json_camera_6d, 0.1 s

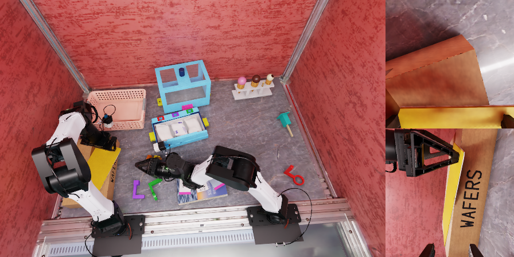R -219 156 849, -97 -8 21, 16 41 90, 29. L -392 80 911, 6 51 86, 96 19 -18, 88. Camera 887, -2 -53 -85
{"right": {"position": [-0.219, 0.156, 0.849], "rotation": [0.162, -0.908, 0.386, 0.163, 0.410, 0.897], "gripper": 0.029}, "left": {"position": [-0.392, 0.080, 0.911], "rotation": [0.258, -0.839, 0.479, 0.964, 0.193, -0.182], "gripper": 0.088}}

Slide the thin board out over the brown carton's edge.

{"right": {"position": [-0.219, 0.155, 0.848], "rotation": [0.163, -0.908, 0.386, 0.158, 0.410, 0.898], "gripper": 0.028}, "left": {"position": [-0.365, 0.098, 0.904], "rotation": [0.375, -0.795, 0.477, 0.923, 0.272, -0.272], "gripper": 0.088}}
